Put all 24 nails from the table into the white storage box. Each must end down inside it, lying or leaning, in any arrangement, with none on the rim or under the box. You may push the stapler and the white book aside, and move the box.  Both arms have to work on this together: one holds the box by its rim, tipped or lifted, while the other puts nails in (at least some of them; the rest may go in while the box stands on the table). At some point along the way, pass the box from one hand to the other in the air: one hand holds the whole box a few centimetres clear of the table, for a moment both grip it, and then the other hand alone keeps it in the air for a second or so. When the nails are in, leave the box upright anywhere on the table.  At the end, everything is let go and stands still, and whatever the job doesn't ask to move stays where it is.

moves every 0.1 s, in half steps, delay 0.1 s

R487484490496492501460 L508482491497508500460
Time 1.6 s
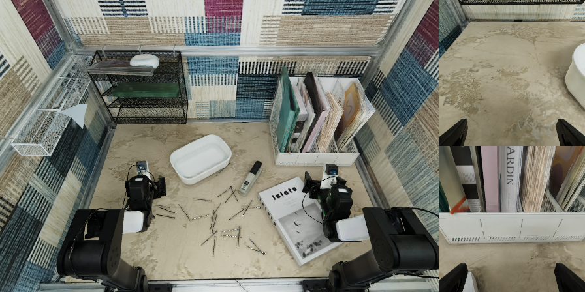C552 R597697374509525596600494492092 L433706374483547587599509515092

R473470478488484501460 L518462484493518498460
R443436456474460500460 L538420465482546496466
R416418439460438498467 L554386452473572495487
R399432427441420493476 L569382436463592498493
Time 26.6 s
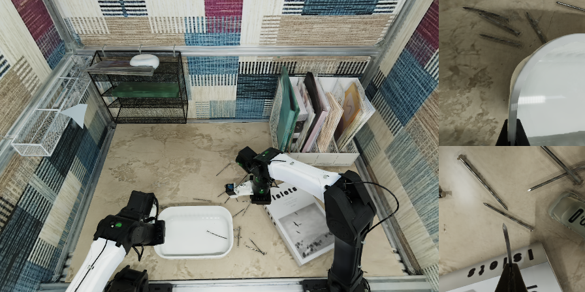C552 R537708350502600499503501600002 L454699317515595529599485500004

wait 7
R489482496
R483464488500502500499
R463420473499514506499
R454388457497526510499
R443372440494538515499
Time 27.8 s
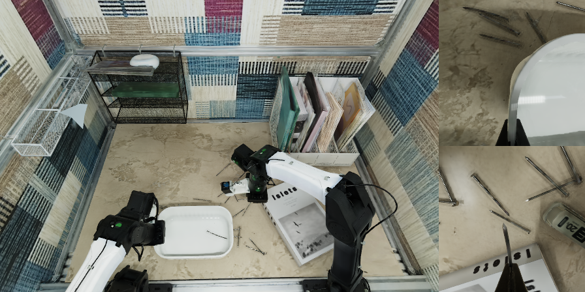C552 R533704350500600501502499600002 L454699317515595529599485500004

R439372429494546518499
R423416408491554517499
R408456396489560519499
R396494394489562519499
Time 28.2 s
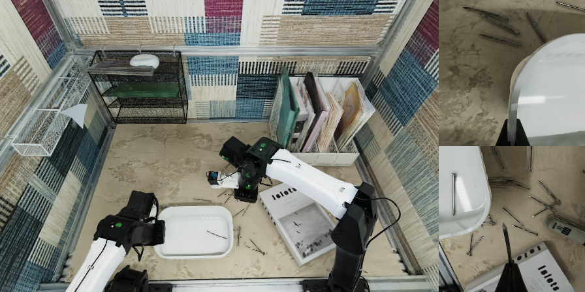C552 R518682339487599504518499598002 L454699317515595529599485500004

R386510404493564521499
R402546434499562521499
R421582458502558519499
R451610490504550515499
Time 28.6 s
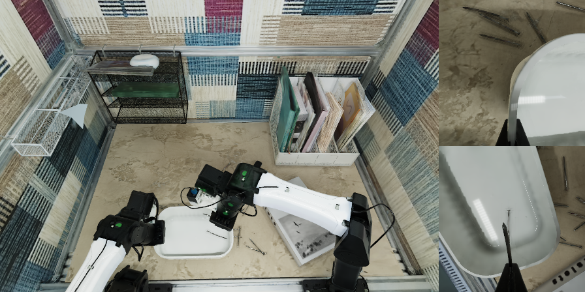C552 R501684320480598503538505592002 L454699317515595529599485500004

R463610511508540514499
R467582523511528514499
R469556525511520514499
R472534522510512513516
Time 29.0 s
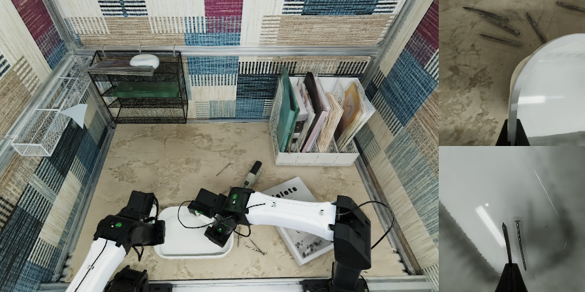C552 R499699317478597505551507585002 L454699317515595529599485500004

R482526519508510507516
R499506524507510502512
R512486529504512499500
R536444548502542493500
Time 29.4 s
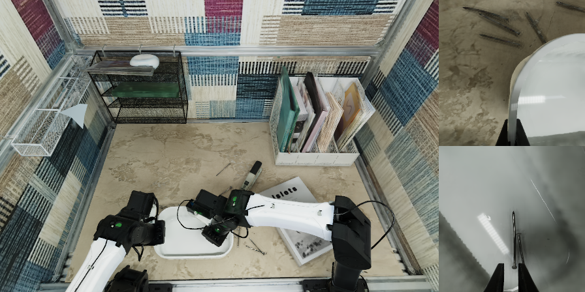C552 R496701318474596507553508585016 L454699317515595529599485500004

R555402566500570487500
R576388587496598485500
R600406592491614479500
R626464589482622474500
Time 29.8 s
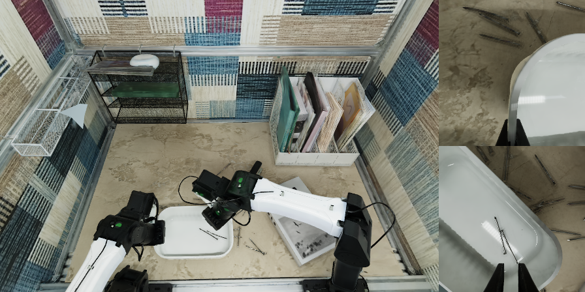C552 R500684327476596513575509566016 L454699317515595529599485500004

R635510587477624470500
R623570579471626472500
R608604573470624475500
R588634563472622484500
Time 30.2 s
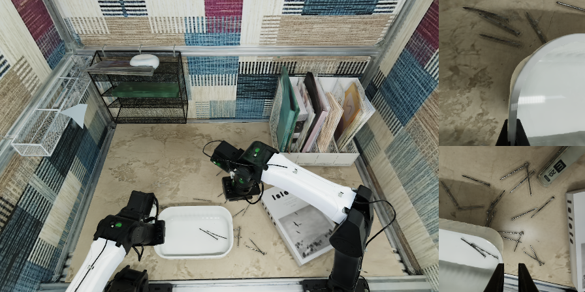C552 R517681341491599511599507511016 L454699317515595529599485500004

R576654555473620488500
R552654543482594494500
R531644539490570497500
R513610530497542500500
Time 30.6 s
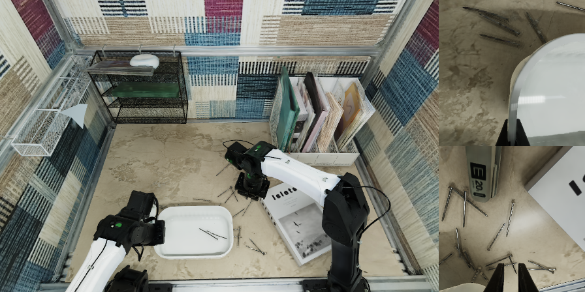C552 R530701347502600499591498459016 L454699317515595529599485500004

R502584522501524502500
R501554517503514500500
R507540512503510498500
R512532509501508494500
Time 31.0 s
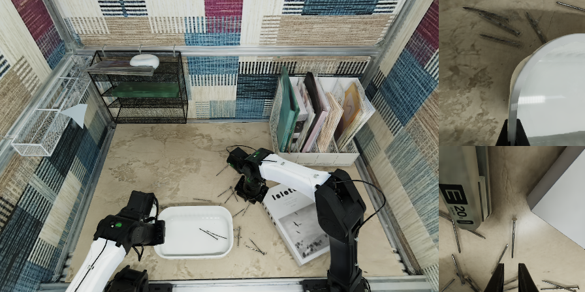C552 R529710350498600499586501450016 L454699317515595529599485500004

R515532503497508492500
R517530502497508492500
R518530501497508492500
R516528500497506492500
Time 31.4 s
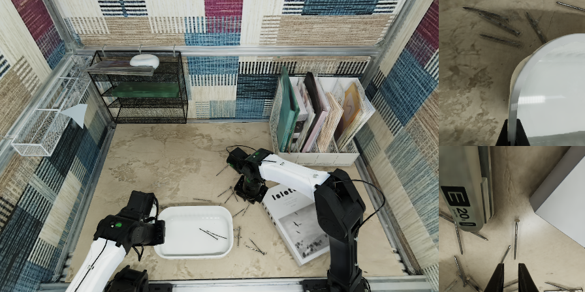C552 R529711350498600500586502449016 L454699317515595529599485500004

R514520502498504494500
R508508504
R505500503
hold
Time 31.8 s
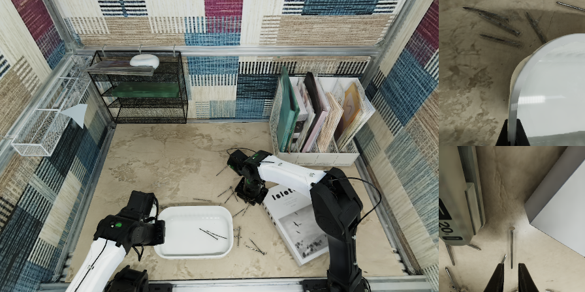C552 R530714350500600498585499447016 L454699317515595529599485500004

hold
hold
hold
hold
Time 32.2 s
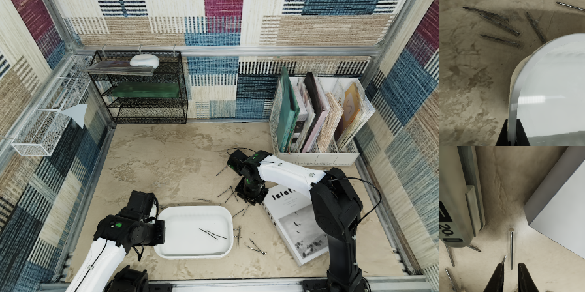C552 R530714350500600499585499447016 L454699317515595529599485500004

R499518498
R498536497
R500544497
R499542498
R495534504
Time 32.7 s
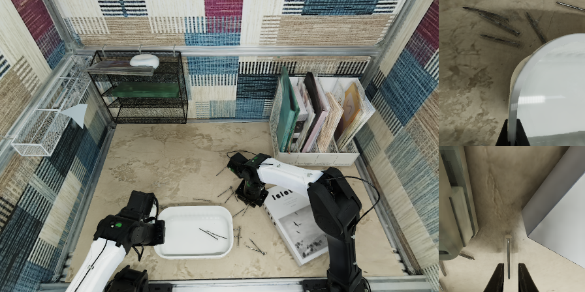C552 R531718350501600498585498447016 L454699317515595529599485500004

R494526505
R495524504
R497522502
R498518501502500499484
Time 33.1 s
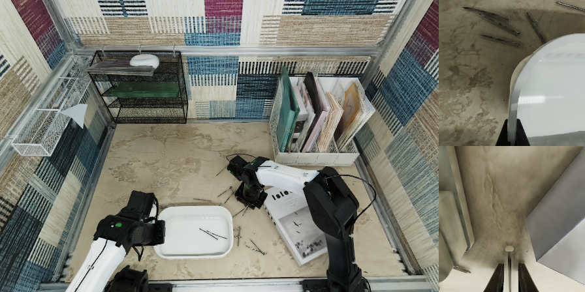C552 R531721350501600499585499447016 L454699317515595529599485500004

R500518497500500497484
R503520498499500498494
R506520495
R506488495
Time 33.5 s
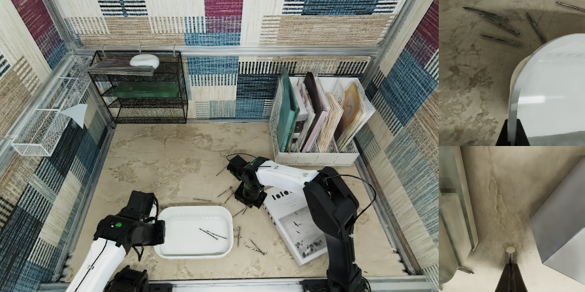C552 R530721351500600500584500446002 L454699317515595529599485500004

R505456493
R503418495
R499382498
R498404501
R503440495
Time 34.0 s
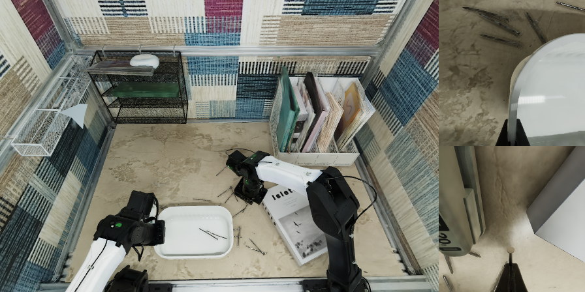C552 R530714351501600499584499446002 L454699317515595529599485500004

R510474487
R507486489
R504486492
R505486493
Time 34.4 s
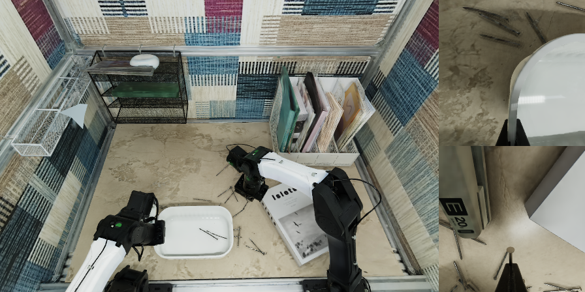C552 R530710351501600499584499446002 L454699317515595529599485500004

R503486495
R503486495
R503486495
R502486496
R500488497
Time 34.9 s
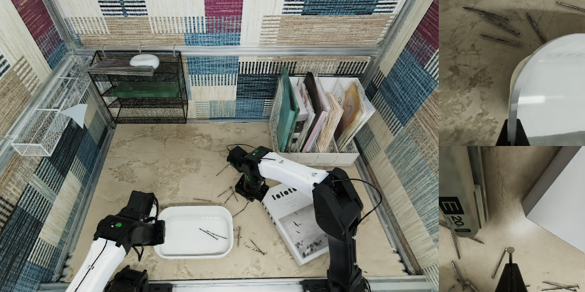C552 R530709351501600498584498447002 L454699317515595529599485500004

R499494498
hold
hold
hold
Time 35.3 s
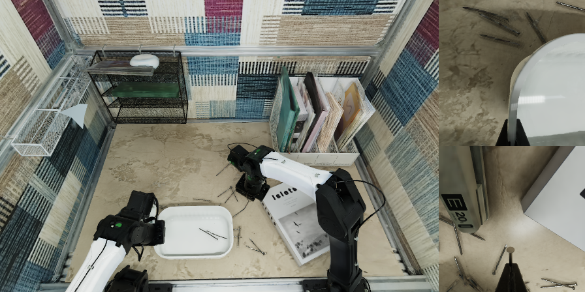C552 R531708350501600499584499446002 L454699317515595529599485500004

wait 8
R492484493501496502499
R484466487504494505499
R466424473514478522499
R453384466524466540499
R437358453526462546499
R424356448524462547499
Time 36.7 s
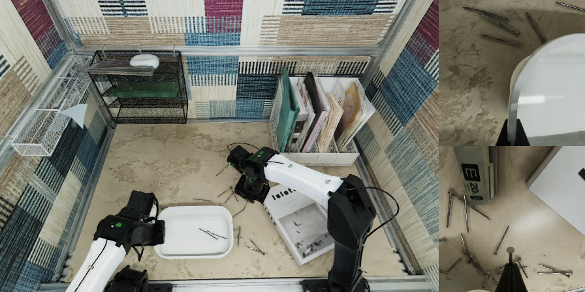C552 R527698345492600505588509454002 L454699317515595529599485500004

R400402428513472530499
R384440413506482518499
R377472406500492510499
R383498406
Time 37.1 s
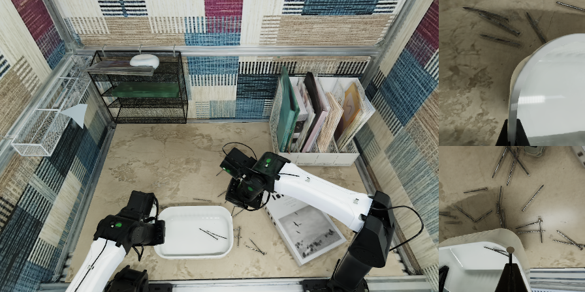C552 R512682332475596510592527471002 L454699317515595529599485500004

R411546435500508500499
R431578455502510499499
R455598485504512502499
R466610502504510505499
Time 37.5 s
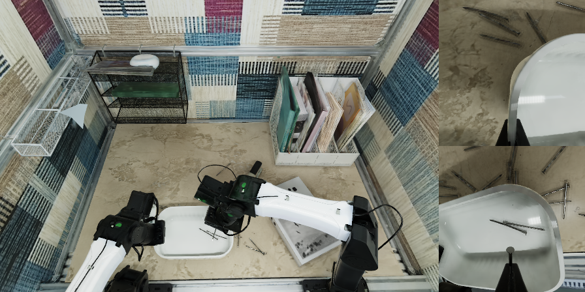C552 R500688318476597507593525472002 L454699317515595529599485500004

R467588513505508506499
R465560517507504509499
R464528518507502512516
R470512513507500509516
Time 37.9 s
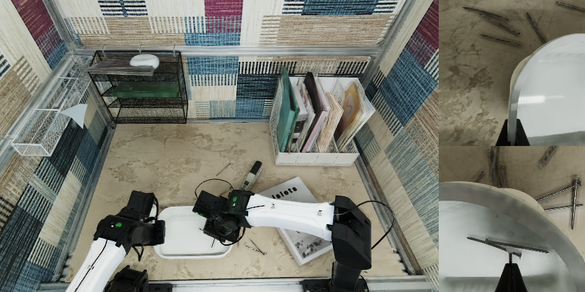C552 R499702317478597508592523469003 L454699317515595529599485500004

R484488518505502506513
R496468524504504502500
R517422540499518496500
R530376558498530491500
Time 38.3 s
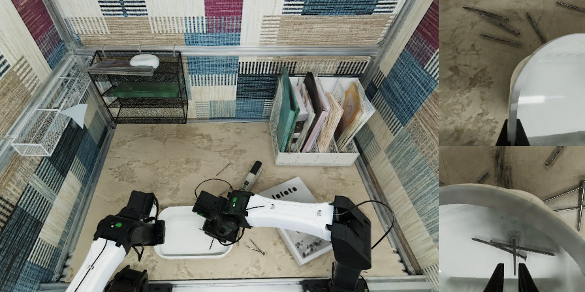C552 R498701317477597508592524468017 L454699317515595529599485500004

R556380578495542484500
R586414583489546476500
R606504577480548465500
R608566573476550463500
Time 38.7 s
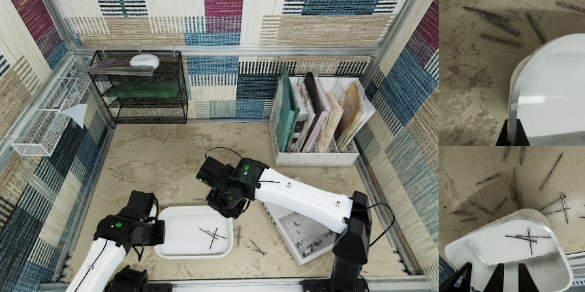C552 R503680331479597512583525450017 L454699317515595529599485500004

R590622559474550467500
R571650551475550471500
R545652541482540481500
R520640538490530490500
